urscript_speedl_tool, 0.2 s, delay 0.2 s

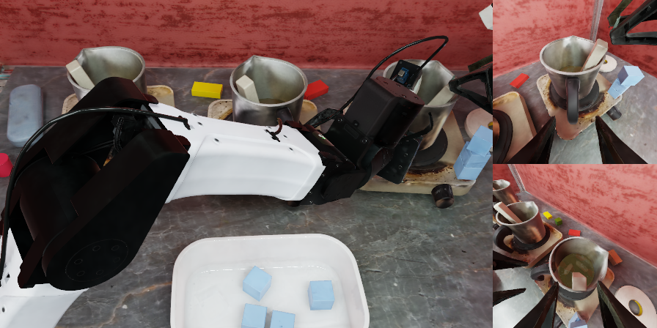R 332 393 530, -54 53 66, 75 -6 66, 47. L 222 463 476, 52 45 72, 81 -2 -58, 48. Camera 599, 2 74 67, 100 -2 0

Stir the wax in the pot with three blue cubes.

speedl(in_tool([-0.011, -0.004, 0.026, -0.01, -0.02, 0.01]), a=5) # right
rq_move(120) # right
speedl(in_tool([-0.001, -0.001, 0.025, 0.01, 0.06, 0.01]), a=5) # left
rq_move(120) # left
